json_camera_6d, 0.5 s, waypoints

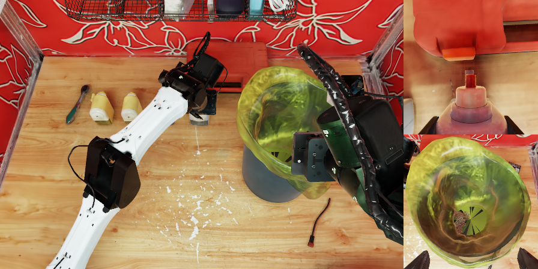R 200 13 517, 2 -26 97, 100 -3 -3, 81. L -7 -88 922, 7 2 100, 100 5 -7, 54. Camera 838, -2 -47 -89
{"right": {"position": [0.200, 0.013, 0.517], "rotation": [-0.034, -0.965, -0.259, 0.999, -0.027, -0.032], "gripper": 0.081}, "left": {"position": [-0.007, -0.088, 0.922], "rotation": [0.049, -0.999, 0.019, 0.997, 0.048, -0.068], "gripper": 0.054}}

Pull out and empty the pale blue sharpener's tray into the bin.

{"right": {"position": [0.200, 0.013, 0.517], "rotation": [-0.035, -0.965, -0.259, 0.999, -0.027, -0.031], "gripper": 0.082}, "left": {"position": [-0.008, -0.086, 0.924], "rotation": [0.051, -0.998, 0.027, 0.997, 0.050, -0.062], "gripper": 0.078}}
